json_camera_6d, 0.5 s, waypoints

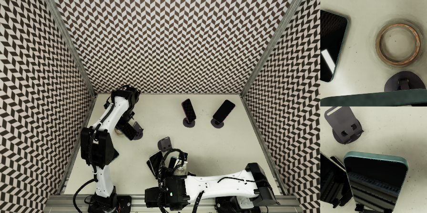R 71 281 683, 10 -6 99, 97 22 -8, 94. L -213 92 873, -35 52 78, 45 -64 63, 71. Camera 905, 0 -63 -78
{"right": {"position": [0.071, 0.281, 0.683], "rotation": [0.217, -0.973, -0.079, 0.971, 0.224, -0.085], "gripper": 0.094}, "left": {"position": [-0.213, 0.092, 0.873], "rotation": [-0.822, -0.569, 0.009, 0.447, -0.637, 0.628], "gripper": 0.071}}

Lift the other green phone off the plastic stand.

{"right": {"position": [0.071, 0.281, 0.683], "rotation": [0.219, -0.973, -0.077, 0.971, 0.225, -0.084], "gripper": 0.094}, "left": {"position": [-0.314, 0.191, 0.903], "rotation": [-0.700, -0.328, 0.634, 0.687, -0.551, 0.473], "gripper": 0.056}}
